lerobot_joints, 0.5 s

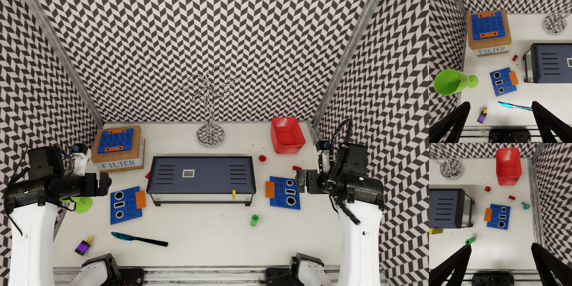R joints -16 57 71 -69 -10 -14, 238 -343 268, 58 1 -82, 1 -100 0, 96. L joints 17 57 70 -69 10 14, 234 346 265, 57 0 -82, 0 -100 0, 95. Camera -119 -37 889, 63 0 -78, 0 -100 -1
{"right_j1.pos": -16.1, "right_j2.pos": 57.2, "right_j3.pos": 70.6, "right_j4.pos": -68.6, "right_j5.pos": -9.9, "right_j6.pos": -13.7, "right_grip.pos": 100, "left_j1.pos": 16.7, "left_j2.pos": 56.6, "left_j3.pos": 70.3, "left_j4.pos": -69.3, "left_j5.pos": 9.5, "left_j6.pos": 14.2, "left_grip.pos": 100}

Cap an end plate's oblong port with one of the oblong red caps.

{"right_j1.pos": -16.1, "right_j2.pos": 57.2, "right_j3.pos": 70.7, "right_j4.pos": -68.6, "right_j5.pos": -9.9, "right_j6.pos": -13.7, "right_grip.pos": 100, "left_j1.pos": 15.8, "left_j2.pos": 58.8, "left_j3.pos": 69.4, "left_j4.pos": -65.8, "left_j5.pos": 10.0, "left_j6.pos": 15.6, "left_grip.pos": 58}
